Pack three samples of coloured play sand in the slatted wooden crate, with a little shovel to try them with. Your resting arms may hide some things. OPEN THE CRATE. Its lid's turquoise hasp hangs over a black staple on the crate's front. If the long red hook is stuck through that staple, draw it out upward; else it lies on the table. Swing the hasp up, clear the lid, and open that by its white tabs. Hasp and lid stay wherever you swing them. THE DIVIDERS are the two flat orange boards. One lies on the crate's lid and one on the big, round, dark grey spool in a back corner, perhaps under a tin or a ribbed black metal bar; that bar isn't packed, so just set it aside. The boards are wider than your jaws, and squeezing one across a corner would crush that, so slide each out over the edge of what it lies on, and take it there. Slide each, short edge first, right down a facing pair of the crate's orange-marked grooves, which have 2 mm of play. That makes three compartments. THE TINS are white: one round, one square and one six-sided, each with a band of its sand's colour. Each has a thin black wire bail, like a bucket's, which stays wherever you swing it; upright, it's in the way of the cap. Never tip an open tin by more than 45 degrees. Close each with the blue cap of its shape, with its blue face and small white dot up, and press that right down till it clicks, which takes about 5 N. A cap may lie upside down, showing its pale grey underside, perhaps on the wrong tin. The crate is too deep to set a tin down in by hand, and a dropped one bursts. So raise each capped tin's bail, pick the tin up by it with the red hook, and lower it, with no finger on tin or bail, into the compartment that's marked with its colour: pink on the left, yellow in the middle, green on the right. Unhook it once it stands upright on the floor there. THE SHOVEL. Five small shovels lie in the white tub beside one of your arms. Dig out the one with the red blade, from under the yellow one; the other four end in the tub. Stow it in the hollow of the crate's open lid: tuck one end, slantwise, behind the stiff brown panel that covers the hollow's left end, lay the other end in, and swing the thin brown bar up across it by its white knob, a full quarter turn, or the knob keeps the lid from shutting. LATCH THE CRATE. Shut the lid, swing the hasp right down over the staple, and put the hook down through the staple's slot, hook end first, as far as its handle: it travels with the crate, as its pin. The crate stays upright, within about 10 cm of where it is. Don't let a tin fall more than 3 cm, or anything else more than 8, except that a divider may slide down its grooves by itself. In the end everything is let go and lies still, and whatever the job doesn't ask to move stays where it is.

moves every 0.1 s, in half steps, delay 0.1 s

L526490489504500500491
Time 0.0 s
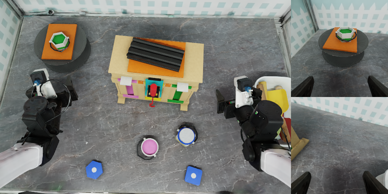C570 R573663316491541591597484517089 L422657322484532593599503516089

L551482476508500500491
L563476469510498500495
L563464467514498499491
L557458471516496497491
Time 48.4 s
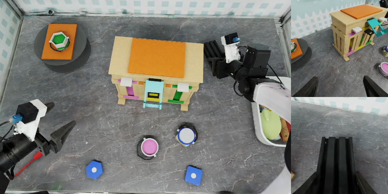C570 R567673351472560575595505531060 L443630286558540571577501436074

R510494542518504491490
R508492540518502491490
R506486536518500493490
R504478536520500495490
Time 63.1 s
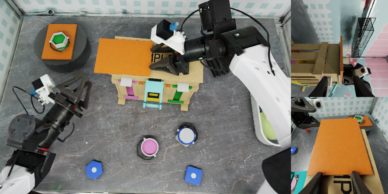C570 R504625324413548508510503599050 L460628309552500586500400500042

R499498518510504496500
R501500514508504498500
R501500514508504498500
R501500514508504498500
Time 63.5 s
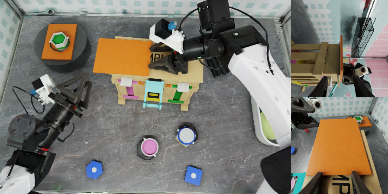C570 R504625324413548509511502599050 L460628309552500586500400500042

R501500512508504498500
R500500508506502498500
hold
hold
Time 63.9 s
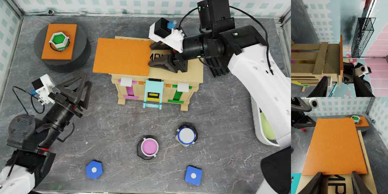C570 R504625326414549511512499599050 L460628309552500586500400500042

hold
hold
hold
L511496518502496500500
L524490537504492498500
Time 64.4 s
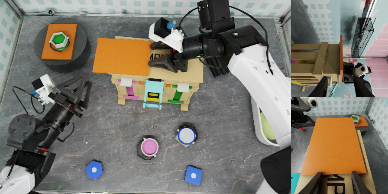C570 R504625326414549512513499599050 L460628309552500586500400500042

L536490550504492498500
L537476558508492498500
L520464543512492495500
L514464541512494495500
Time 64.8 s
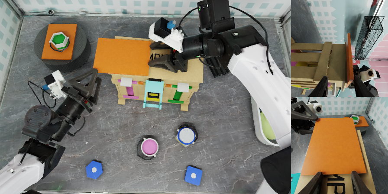C570 R504625326414549512513499599050 L467630315551503586501400502042

L512472538510496498500
L516478541508498498500
L513478529506498498500
L511478526508498498500
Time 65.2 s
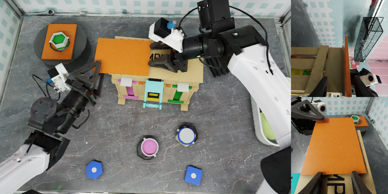C570 R504625326414549512513499599050 L468630319550502587501400502042

L511478524508498498500
L511482528506498498500
L511484528506498498500
L511482528506498498500
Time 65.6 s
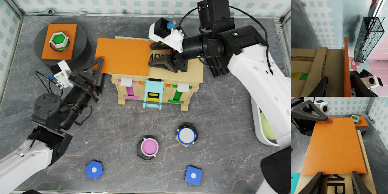C570 R504625326414549512513499599050 L470629321550502587501400502042

L513482527506498498500
L509482522506498498500
L507482516506500498500
L503484512506498498500
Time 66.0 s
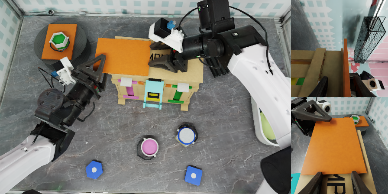C570 R504625326414549512513499599050 L471629323550502587501400502042

L503486512506498498500
L503484512506498498500
L503486512506500498500
L502486510
L502488506
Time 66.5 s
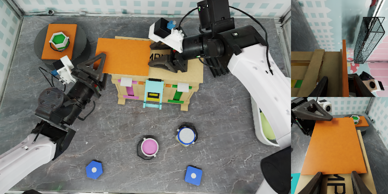C570 R504625326414549512512499599050 L471628324550501587501400500042

L500492502
L500496502
hold
hold
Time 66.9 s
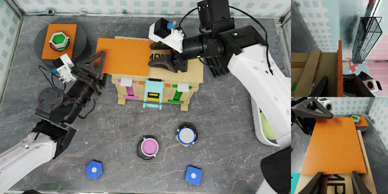C570 R504625326414549512512499599050 L471627325550499587500400499042

L498502500500500500460
L498502500500500500460
L498502500500500500482
L500502500500500500495
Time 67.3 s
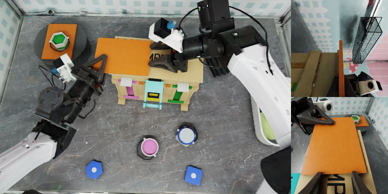C570 R504625326414549512512499599050 L471627325550499587501400499006

L500500500500500500495
L500500500500500500495
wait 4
R516472501502506502500 L500486498494500502495
R532446501504510502500 L500470498490500506495
R546424488510524508494 L484450493495498516495
R553410480519538511494 L465436484505496528495
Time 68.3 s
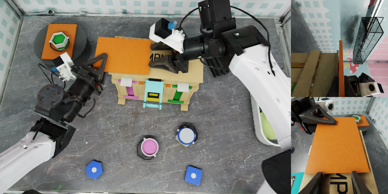C570 R505623324414549512514499599048 L471624325550502587503400501006

R559416467521548513490 L453438474512496536495
R553418472525554515493 L445452470512496542495
R542436494521548513500 L459474474508500536495
R542446496519550513492 L465478468508502538495
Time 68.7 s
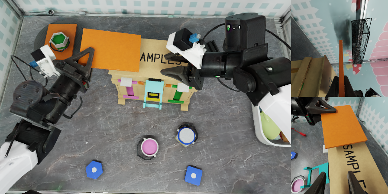C570 R514614311416544532533495594038 L463614322545503589519402493006

R544448494517552513492 L464476462508502540495
R540458490513546511500 L468472463508502534495
R541442484519550513494 L462460456514500535495
R547438484523556515494 L458460450516500541495
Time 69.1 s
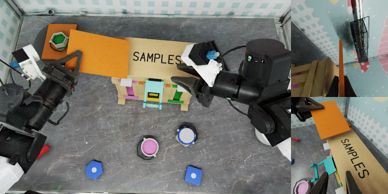C570 R519610305422539549551494586029 L457610317544506590535407489006

R553454482523562517500 L451464440516500547495
R555456488525564519500 L451464434516500549495
R550466504525568523493 L459472436516502551495
R549480514525568525493 L465484439514502553495
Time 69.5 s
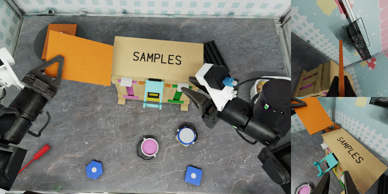C570 R525609295435532569570491571023 L448603309540506592555419481006

R541496522525570527489 L470498447514502553495
R537504528527570529492 L472502453514500553495
R529514531529570531491 L476508461514500551495
R529516533529568533495 L479514467514500549495
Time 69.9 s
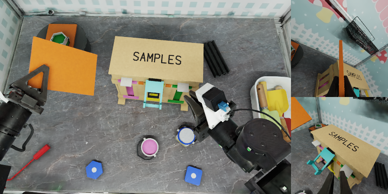C570 R526620293451526583585491553009 L442601302536507593574437476006

R532490535527556531500 L487518477510502538495
R530488535527554531494 L487528485506502536495
R523492529529554533494 L489536486504502538495
R517500521525546529500 L489536488503500532495
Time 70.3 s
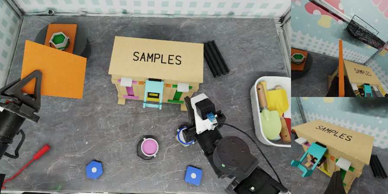C570 R526631294469519593594491533000 L438602300534508594586456473006

R519512519519544525500 L491534486503502532495
R521494521521542527500 L491530488505502530495
R515496517521538525500 L490526490503502528495
R515498513517532523500 L494526490503502524495
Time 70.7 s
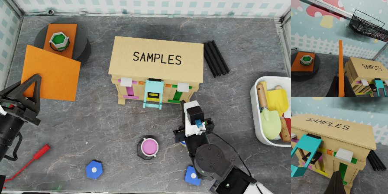C570 R525639295480516597597492521000 L437604299532510594591468473006

R517490513517528523500 L498522490503502518495
R519474511517524523500 L495526488503502524495
R517468511515518521500 L491528488505502528495
R514468509513514517500 L487528489505500532495
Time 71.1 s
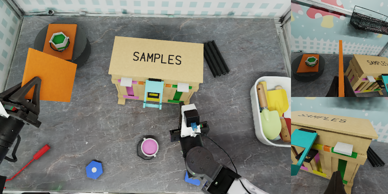C570 R526641296487513598599494514000 L435606299530511595594481472006

R512472509511512516500 L493526488503502524495
R512476507509512514500 L495524488501502522495
R512478507509512514500 L494524490501502520495
R510482508507510512500 L492528490501500522495
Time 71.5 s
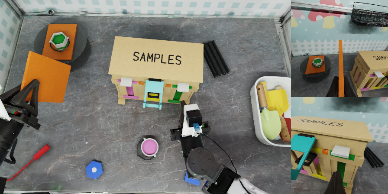C570 R527639296489510599599497511000 L434607298529511595596491472006

R504486506504506508500 L492530490501500522495
R502490504502504504500 L496524490499502514495
R500492502 L498520492498502508495
R498494502 L500516492
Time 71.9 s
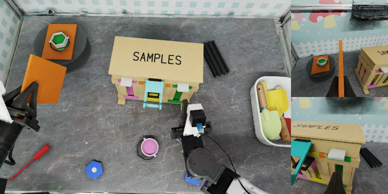C570 R528638296492508599600500508000 L432609298527513595596500473006

R496494502 L504514492
R496496502 L504514492
R496498502 L502514492
L502514494
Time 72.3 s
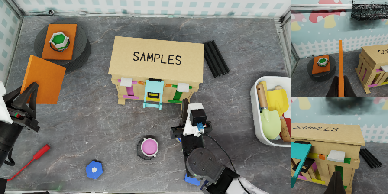C570 R528637297492508599600500508000 L432610297528513595596501472006

L502510496
L502504498
hold
hold
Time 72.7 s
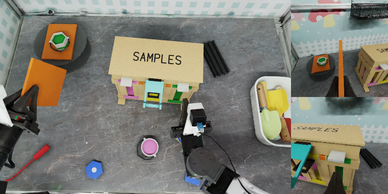C570 R528637297492508599600500508000 L433610296529513595596501471006

hold
hold
R495502518500498500500
R492502538502496500500
R494504550502498500500
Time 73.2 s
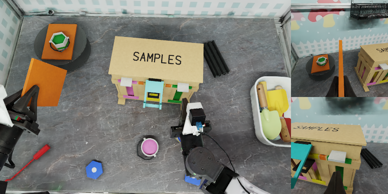C570 R527638299492509599600500508000 L433610296529513595596501471006

R500500552502500500500
R499490532
R499486514
R496466504508498506500
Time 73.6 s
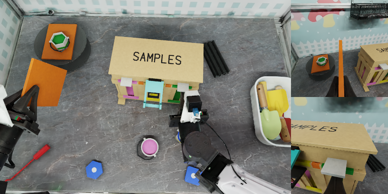C570 R527640305493510599600499507000 L433610296529513595596501471006

R498446504510498508500
R500424510508500506500
R503402514508498506500
R503378524510500508500
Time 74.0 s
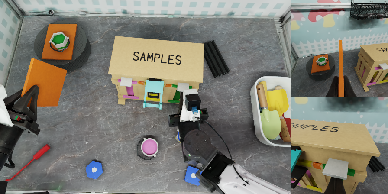C570 R527637305492512599600497508000 L433610296529513595596501471006

R505368532512500509500
R508376540512500507500
R508390542510498506500
R510400550508496504500
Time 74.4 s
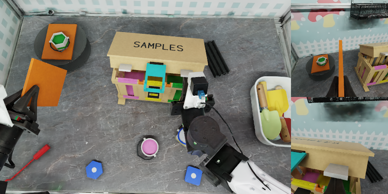C570 R527621313493510599600499507000 L433610296529513595596501471006

R510402554508496504500
R513406563510498504500
R511414570510498504500
R513432577510500504500
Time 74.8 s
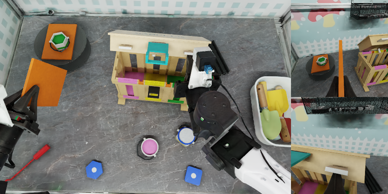C570 R528612322492510599600499508000 L433610296529513595596500471006

R514440579508500504500
R510454554508500502500
R510466550508498502500
R510474546506498500500
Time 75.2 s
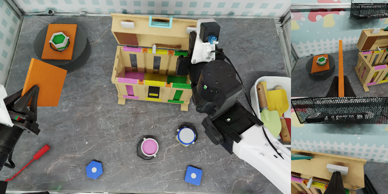C570 R530607333492510599600500508000 L433610296529513595596500471006

R510478554
R508480538
R507484530
R507484526
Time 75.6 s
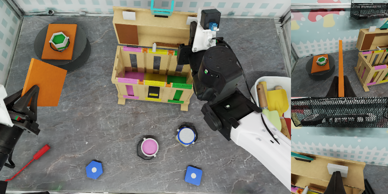C570 R530607338492510599600500508000 L433610296529513595596500471006

R509486530
R509488528
R509488526
R509488526
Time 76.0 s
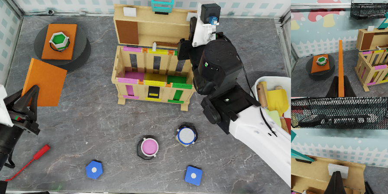C570 R530607342492510599600500508000 L433610296529513595596500471006

R509488526
R509488522
R507488516
R509488512
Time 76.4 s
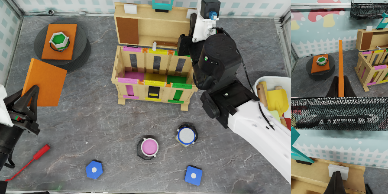C570 R531607344491510599600500509000 L433610296529513595596500471006

R508488508
R508490508
R508490508
R508490508
R508490506
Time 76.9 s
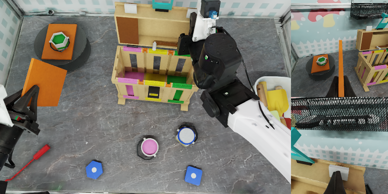C570 R531607345491509599600500509000 L433610296529513595596500471006

R506490506
R504490504
R502492502
R502496500
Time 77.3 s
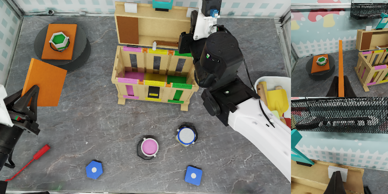C570 R531605345491507599600500509000 L433610296529513595596500471006

hold
hold
hold
R500504498
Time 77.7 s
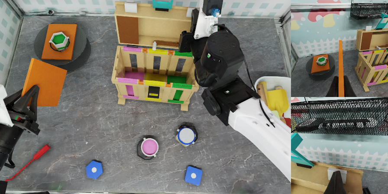C570 R532605346491507599600500509000 L433610296529513595596501471006

R500504498
R500504498
R500504498
R500504498
R500504498
R500504498
R500504498
hold
R498504498
R498504498
R497504468498498498500 L509490518488494497495
R497504438496496498500 L518478535476490493495
R499502428496496498500 L520478539472488491495
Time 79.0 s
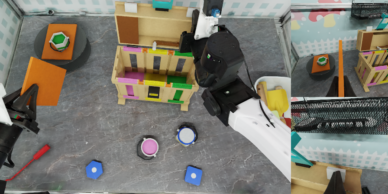C570 R532607343492509599600499508000 L434607299528516595596499472006

R505500422496486498500 L526482539467486489495
R513510423494480498500 L528492535464484492495
R517530423488474497500 L535486532464486492495
R519540423484470495500 L539484530470488493495
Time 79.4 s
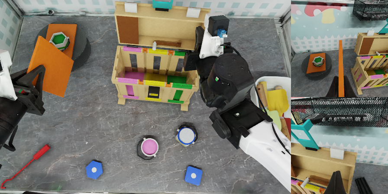C570 R534608330487511598599499513000 L441600307526528592596491475006

R521542423484468495500 L541492526470488497495
R518546419484468493500 L547498526470488499495
R516548417484466493500 L551500524472488501495
R514548417482466493500 L553500522474488503495
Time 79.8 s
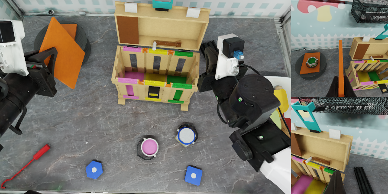C570 R541614317476519595597498525000 L452594313524538589597487479006

R516550417482466493500 L555502518476488505495
R514552415482464493500 L559504513478488507495
R514556411482464493500 L560508509478488509495
R512558411480464493500 L560510505480488511495
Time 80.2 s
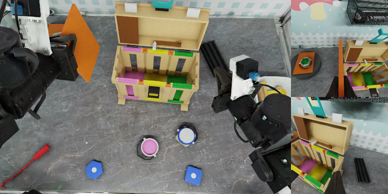C570 R548619306466526590593497536000 L464590317522545586597488481006

R512556411480462495500 L560512501483488513495
R514556409480462495500 L562514497485488513495
R512558411480462495500 L560516493485490515495
R512558409482464495500 L562520489487488515495
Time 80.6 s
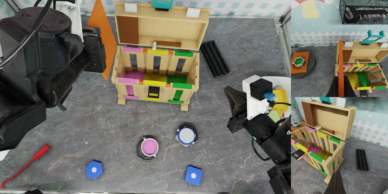C570 R554623296459532586590497544000 L476587318520549585598490483006

R514556409482464495500 L563522485489488517495
R512554413482466495500 L555524484489488519495
R495542436486470499500 L557528483493488518495
R476532455488472503500 L557528483495488518495
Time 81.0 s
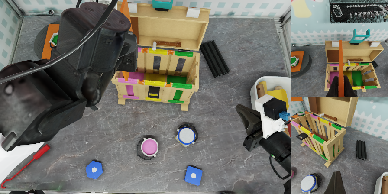C570 R561627286455537581586495550000 L489587317517551584599493484006

R471522471492478504500 L539530486497490516495
R477518479494484504500 L520538507497492512495
R481514483494486504500 L501548528496494508495
R483512485494488504500 L496554538498494508495
